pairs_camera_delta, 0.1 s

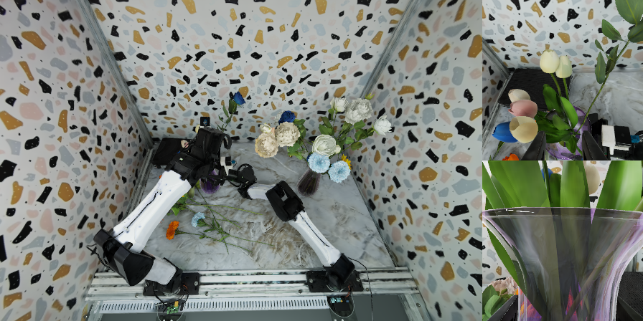R -158 42 919, -94 -25 -24, 4 -77 64, 75. L -135 -58 732, -17 -37 91, 98 0 18, 28. Camera 881, 1 -64 -76

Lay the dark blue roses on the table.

R: position x=+0 y=+0 z=+0 rotation rx=+0.1 ry=+0.0 rz=+0.0 grip=-6 | L: position x=+34 y=-38 z=+12 rotation rx=+4.0 ry=+3.3 rz=+12.7 grip=-1
